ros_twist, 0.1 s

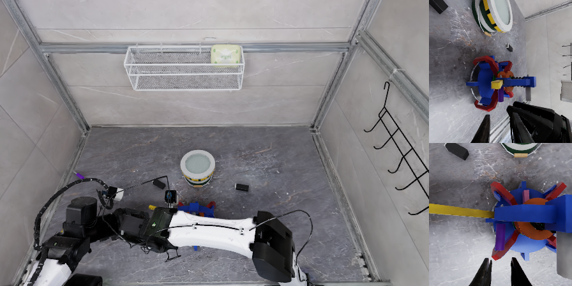R 176 63 134, 49 -5 -87, -2 -100 4, 22. L 202 164 158, 46 -75 -47, -3 -54 84, 21. Camera -120 -51 885, 65 -1 -76, -2 -100 0

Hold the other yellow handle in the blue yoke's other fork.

right_twist: {linear: {x: -0.001, y: -0.005, z: -0.004}, angular: {x: 0.00, y: 0.00, z: 0.00}}
right_gripper: {position: 0.022}
left_twist: {linear: {x: -0.004, y: 0.000, z: -0.015}, angular: {x: 0.00, y: 0.00, z: 0.00}}
left_gripper: {position: 0.020}
